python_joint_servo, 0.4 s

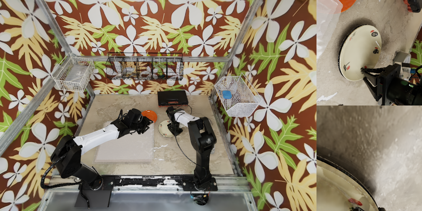R joints 21 113 76 -54 1 76, 320 -177 26, -5 -3 -100, -81 -58 6, 19. L joints -41 90 60 -12 10 -81, 319 -2 165, 43 -61 -67, 39 -54 75, 46. Camera -114 -62 906, 63 1 -78, 1 -100 0
right.servo_j([0.370, 1.976, 1.322, -0.948, 0.022, 1.328])
right.gripper.move(0.019)
left.servo_j([-0.709, 1.569, 1.053, -0.208, 0.182, -1.413])
left.gripper.move(0.046)

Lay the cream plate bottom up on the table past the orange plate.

right.servo_j([0.369, 1.965, 1.327, -0.951, 0.012, 1.327])
right.gripper.move(0.002)
